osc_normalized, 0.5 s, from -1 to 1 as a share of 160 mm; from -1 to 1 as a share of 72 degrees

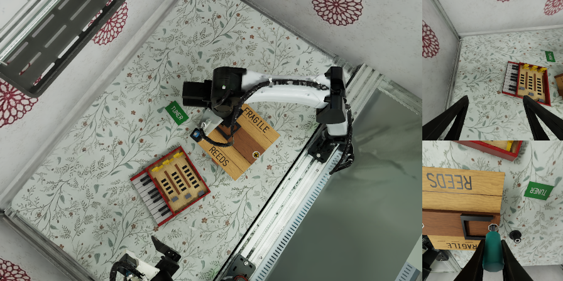R 331 -99 159, 0 0 -100, 99 -11 0, 24. L 270 330 227, 76 -7 -64, -10 -100 -1, 89. Camera 219 106 985, 11 -15 -98, -81 -59 0

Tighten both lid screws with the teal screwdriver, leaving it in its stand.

[0.002, -0.002, -0.021, 0.000, 0.001, -0.063, 0.73, 0.000, 0.000, 0.000, 0.000, 0.000, 0.000, -0.92]
